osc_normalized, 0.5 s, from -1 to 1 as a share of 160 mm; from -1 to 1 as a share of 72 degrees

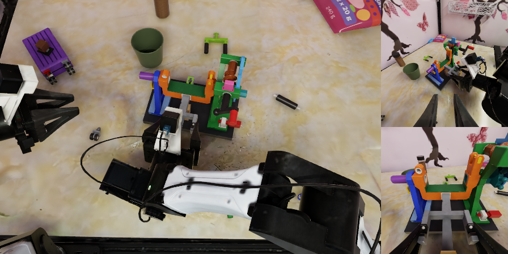R 280 46 84, 94 -21 -27, -21 -98 1, 72. L 250 231 233, 45 -84 -29, -88 -47 0, 25. Camera -2 12 712, 41 1 -91, 1 -100 -1

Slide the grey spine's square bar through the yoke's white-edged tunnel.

[0.080, -0.017, 0.004, 0.000, 0.000, 0.000, 0.32, 0.000, 0.000, 0.000, 0.000, 0.000, 0.000, 0.46]
